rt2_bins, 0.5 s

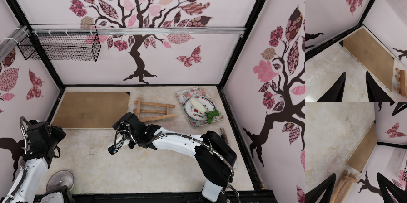R 283 86 154, 45 59 -67, 41 53 75, 92. L 295 400 149, 77 25 -59, 55 -73 40, 44. Camera -126 -52 873, 64 -2 -77, -3 -100 1

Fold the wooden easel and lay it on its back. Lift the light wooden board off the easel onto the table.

0 128 128 126 127 129 128 1 128 128 128 128 128 128 135
